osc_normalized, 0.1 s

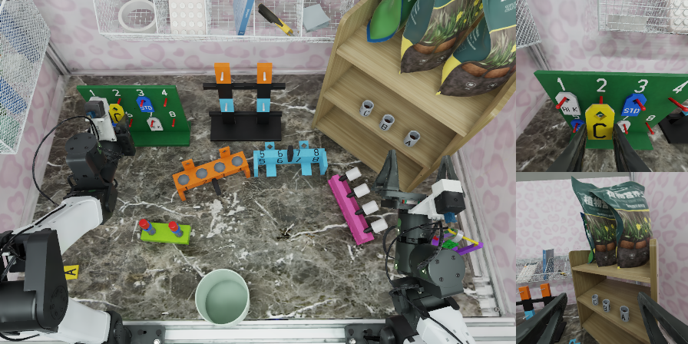R 295 -289 326, 94 -9 34, -6 -99 -11, 94. L 481 326 165, 97 2 -26, 2 -100 1, 31. Camera 21 -1 896, 40 -1 -91, 0 -100 1

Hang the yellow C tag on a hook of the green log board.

[0.000, 0.000, 0.000, 0.000, 0.000, 0.000, -1.00, 0.008, 0.001, -0.003, 0.000, 0.000, 0.000, 0.45]
